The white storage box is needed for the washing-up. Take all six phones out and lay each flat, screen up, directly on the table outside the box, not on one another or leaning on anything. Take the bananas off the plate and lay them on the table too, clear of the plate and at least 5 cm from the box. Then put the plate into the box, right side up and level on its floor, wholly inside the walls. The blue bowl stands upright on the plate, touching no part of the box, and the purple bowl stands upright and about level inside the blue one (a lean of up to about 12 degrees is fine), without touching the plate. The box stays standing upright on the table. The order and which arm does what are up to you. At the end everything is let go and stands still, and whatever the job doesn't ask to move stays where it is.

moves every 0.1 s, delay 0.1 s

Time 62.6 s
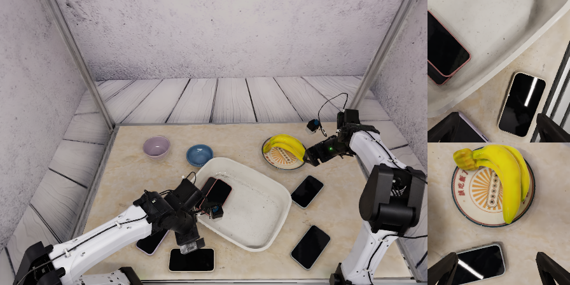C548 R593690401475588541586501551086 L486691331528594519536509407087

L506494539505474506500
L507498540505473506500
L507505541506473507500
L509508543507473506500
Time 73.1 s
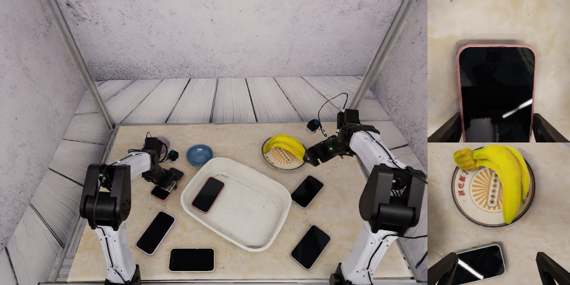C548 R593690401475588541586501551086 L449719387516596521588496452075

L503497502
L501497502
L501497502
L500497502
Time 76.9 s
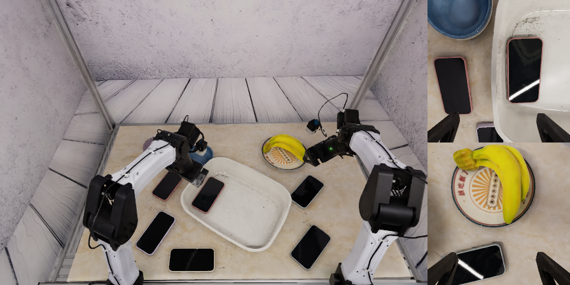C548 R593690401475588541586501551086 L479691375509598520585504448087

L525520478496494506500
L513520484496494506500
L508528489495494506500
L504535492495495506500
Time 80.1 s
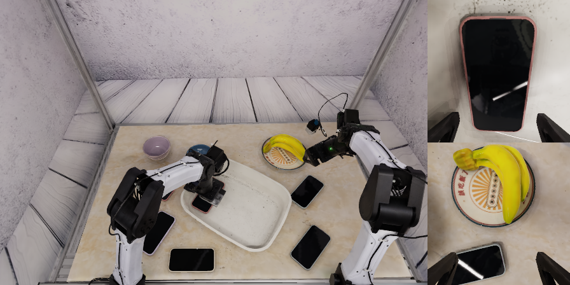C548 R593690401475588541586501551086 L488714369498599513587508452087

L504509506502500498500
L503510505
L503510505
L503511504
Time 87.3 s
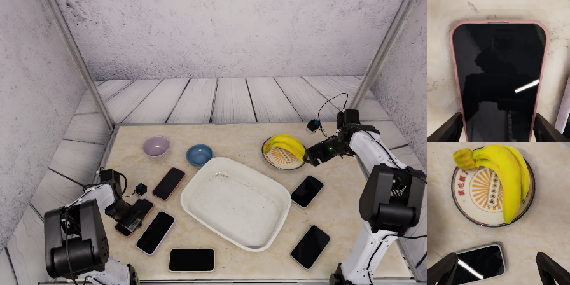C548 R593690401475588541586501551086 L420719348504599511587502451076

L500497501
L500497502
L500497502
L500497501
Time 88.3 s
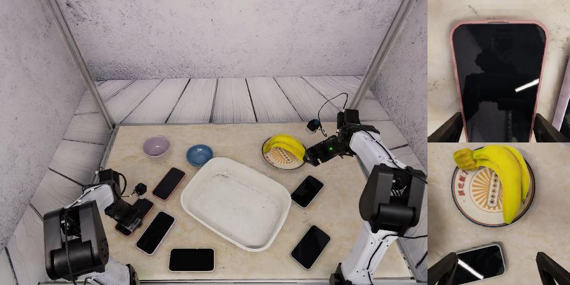C548 R593690401475588541586501551086 L421718348505599512587502452076

hold
L500500501500501501514
L500500501500501501513
L499500501500500501510
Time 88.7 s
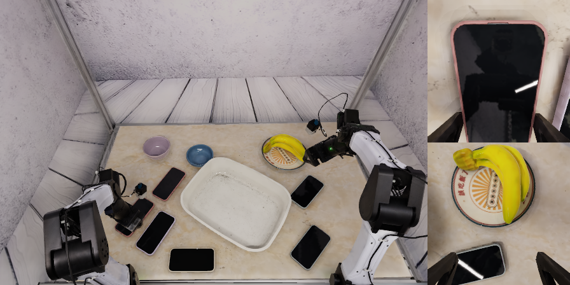C548 R593690401475588541586501551086 L421718348505599512587502452087

hold
hold
hold
R497502509 L500491501
R494504518500499500500 L500481501500499500500
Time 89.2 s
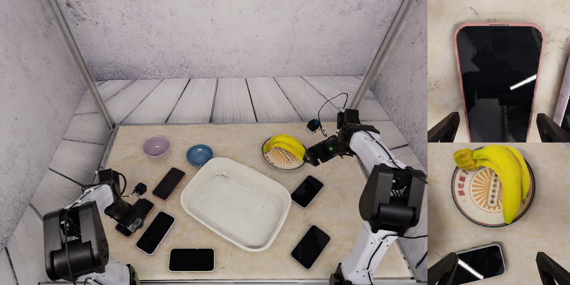C548 R593690401475588541586501551086 L421718349505599513587502452087

R492506529 L508473506500494498496
R490510533499499500500 L517471509500489495500
R487512534498498500500 L524478510498483492486
R488512534497499500500 L527485509497478489488
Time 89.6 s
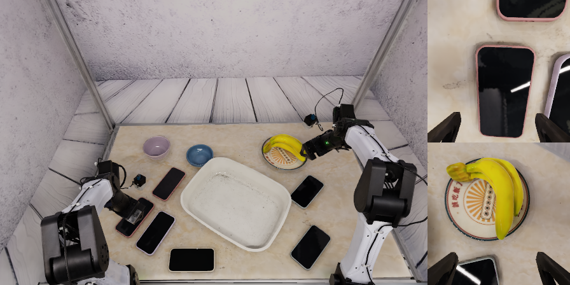C548 R591691411474587542585500553086 L423708354505598517590503457078

R489512535497499500500 L527490509497475488482
R489513533497499500500 L527492510497473487488
R488514532496499500500 L527494512498473487483
R487515530496499500500 L526494514498472487489
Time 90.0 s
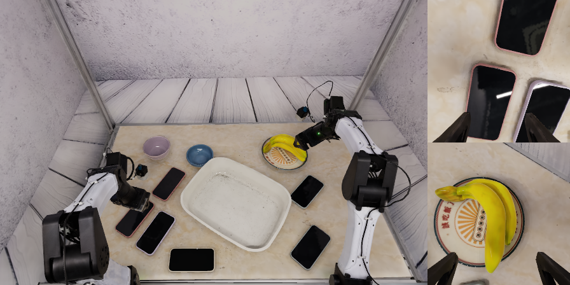C548 R588693425472586543584500555086 L431704358510597520597494478056

R491514518496500500500 L526495515499472487483
R494513504495501500500 L525494517500472487488
R498510495494501500500 L525494518501472488487
R499507497496501499500 L524492520503473489493
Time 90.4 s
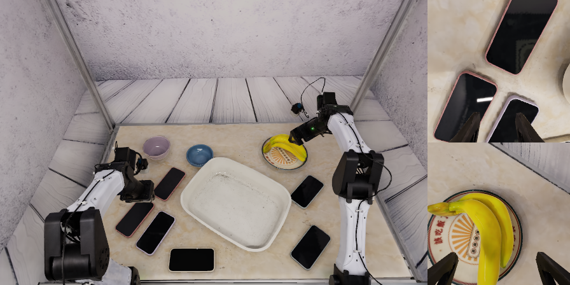C548 R585695429472587541583501556086 L439701362515596524599484502036

R499507499 L524491522504473489500
R499509499 L523489523505472490500
R499508499 L521487524506471491500
R499506500 L520486525507471492500
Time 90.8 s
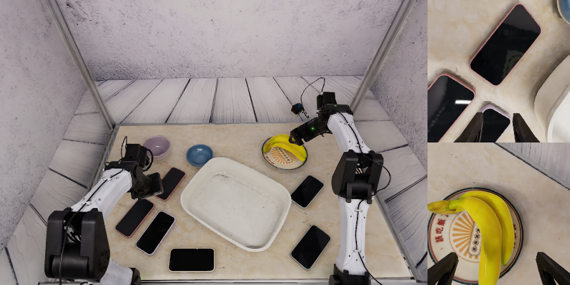C548 R585696429473588539583501555086 L448698367518593531594474523033

L518485526508471493500
R500498501 L515484526509471494500
R500498501 L508487521508477496500
L506489520507480497500
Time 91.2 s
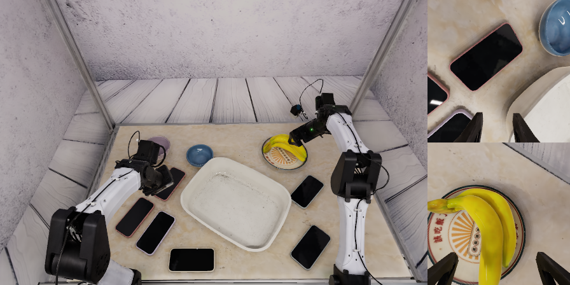C548 R585697429473588539583501555086 L455695372517590540584466542033

L504490518506483499500
L506490518506485499500
L505492516506487500500
L503496514504488500500
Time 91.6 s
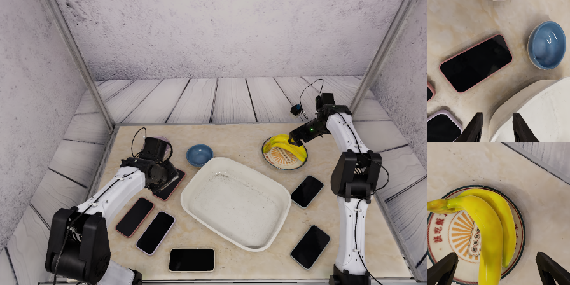C548 R585697429473588539583501555086 L458691375514588546577461550033

L501499512503490501500
L501500513503491501500
L501501512503492502500
L502502513503492502500
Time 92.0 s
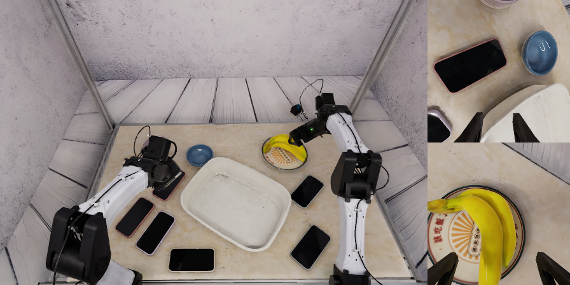C548 R585697429473588539583501555086 L460690377512586549573459554033

L501502512502493502500
L499502510502495502500
L497503508501496502500
L497503507501497502500
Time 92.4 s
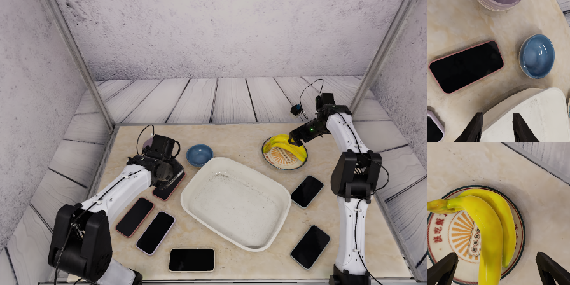C548 R585697429473588539583501555086 L461690378510586550571458556033

L497503507501497502500
L497503506501497502500
L498503505501498502500
L499502504
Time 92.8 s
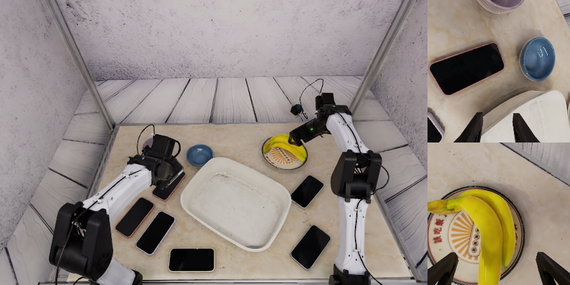C548 R585697429473588539583501555086 L460690379508586551571459558033

L500501502
hold
hold
hold
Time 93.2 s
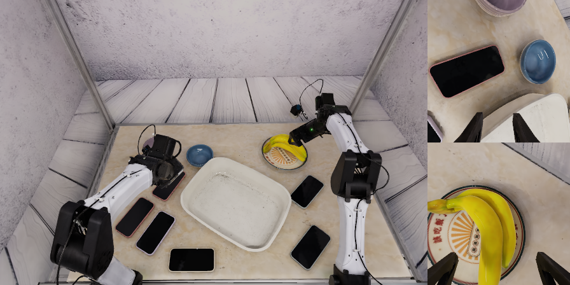C548 R585697429473588539583501555086 L460691380507585551571459558033

hold
R500508502501502500500
R501517504501503500500
R501522504501503500500
R501514507503502500500
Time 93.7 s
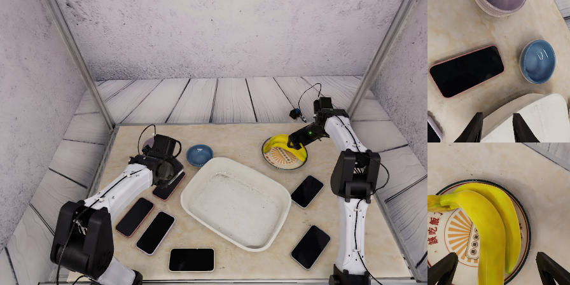C548 R585704428473589536584504554086 L460691380507585551571459558033

R502507508504502500500
R502505507504502500500
R502505506503501500500
R502504505503501499500
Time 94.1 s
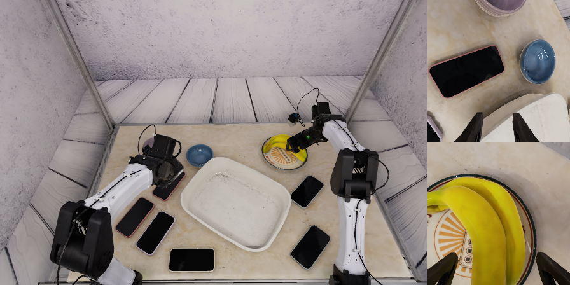C548 R585709429473589537585503553086 L460691380507585551571459558033

R502503505503501499500
R502505503
R502505503
R502504504
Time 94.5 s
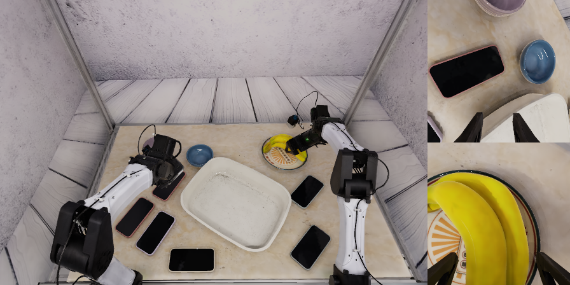C548 R585712429473588538585502553086 L460691380507585551571459558033

R502501504
R501500503
R501499502
R502499501
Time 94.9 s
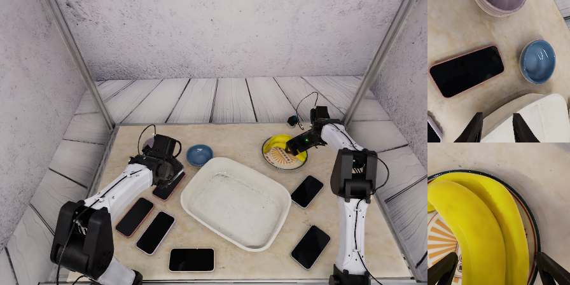C548 R585712430473588539585502553086 L460691380507585551571459558033

R502499501
R502498501
R501498501
R501498501
hold
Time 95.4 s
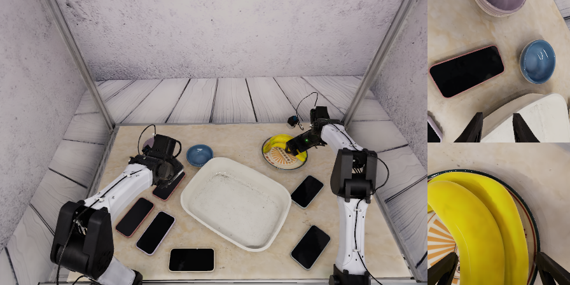C548 R585712430474588540585501553086 L460691380507585551571459558033

R500498501
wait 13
R500499500500500500495
R500499500500500500495
R500500499500500500490
R500500499500500500490
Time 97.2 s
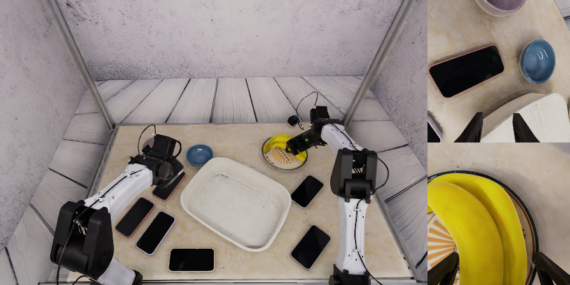C548 R585712430474588540585501552079 L460691380508585551571459558033

R500500499500500500490
R500500499500500500490
R501500499500500500490
R500500499500500500490
